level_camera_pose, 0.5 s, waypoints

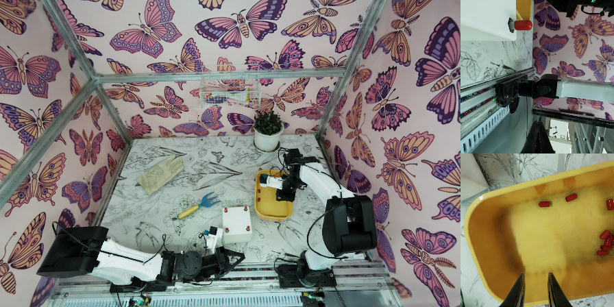R 194 768 416, -23 97 6, 33 2 94, 25. L 23 722 171, 94 23 27, 22 -97 5, 0. Camera 874, -1 76 65, 100 2 0
R549692354477597506533502594025 L506680293594523527522403505000

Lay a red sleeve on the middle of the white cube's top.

R551693358473596507528501596026
